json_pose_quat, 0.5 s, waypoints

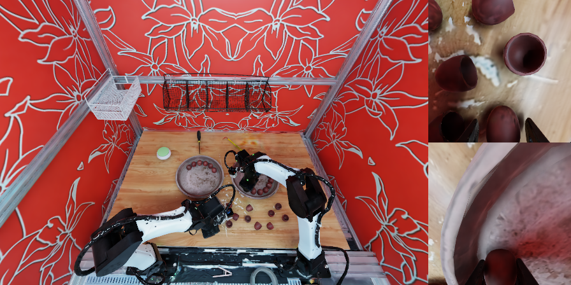R 335 -115 23, -1 -2 -100, 82 -57 0, 29. L 145 59 22, 12 -32 -94, -94 -34 0, 48. Camera -92 60 861, 66 0 -75, 1 -100 1
{"right": {"position": [0.335, -0.115, 0.023], "rotation": [0.005, 0.886, 0.464, -0.010], "gripper": 0.029}, "left": {"position": [0.145, 0.059, 0.022], "rotation": [0.097, 0.807, -0.565, 0.141], "gripper": 0.048}}

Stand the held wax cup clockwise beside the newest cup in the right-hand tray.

{"right": {"position": [0.336, -0.114, 0.024], "rotation": [0.004, 0.886, 0.464, -0.006], "gripper": 0.026}, "left": {"position": [0.145, 0.059, 0.023], "rotation": [0.097, 0.808, -0.565, 0.138], "gripper": 0.045}}
